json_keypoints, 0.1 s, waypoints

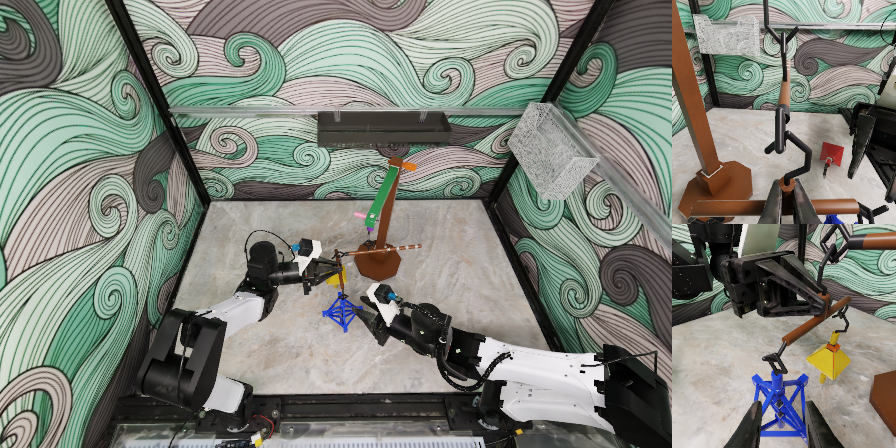R 196 8 193, 58 78 -24, 80 -60 -1, 31. L 281 64 229, 13 -99 -1, -99 -13 0, 10. Camera -135 75 876, 65 -1 -76, -1 -100 1
{"right": {"points": [126.1, -84.8, 221.2, 175.7, 23.9, 193.1, 216.7, -7.1, 192.7]}, "left": {"points": [265.3, 183.3, 230.2, 266.0, 62.3, 228.5, 296.0, 66.3, 228.5]}}

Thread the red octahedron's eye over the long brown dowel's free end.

{"right": {"points": [131.5, -114.0, 219.3, 170.3, -9.4, 168.3, 213.3, -38.0, 168.6]}, "left": {"points": [266.1, 183.4, 232.5, 271.2, 63.1, 230.8, 291.0, 65.6, 230.8]}}
